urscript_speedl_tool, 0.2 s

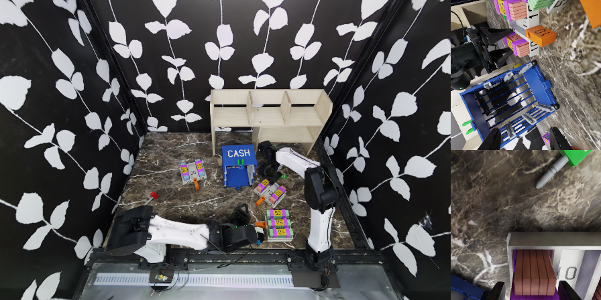R 221 836 487, 0 100 0, 69 0 -72, 50. L 75 748 295, 35 46 81, -43 85 -30, 45. Camera 883, 1 77 64, 100 -1 0

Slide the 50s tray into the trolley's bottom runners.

speedl(in_tool([-0.013, 0.011, -0.095, -0.03, -0.03, -0.03]), a=5) # right
rq_move(116) # right
speedl(in_tool([0.040, 0.021, 0.019, -0.29, 0.39, -0.53]), a=5) # left
rq_move(134) # left
